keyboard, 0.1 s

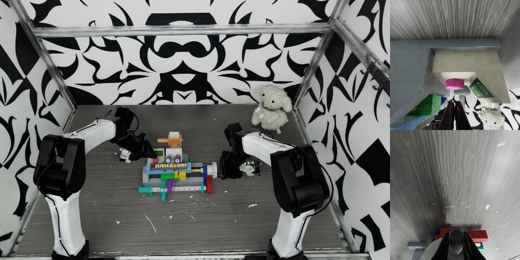R 110 812 448, -28 96 -1, 3 0 -100, 16. L -168 786 521, 64 77 0, 0 0 100, 0. Camera 861, 0 77 64, 100 0 0

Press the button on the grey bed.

R> r3 s1 x5
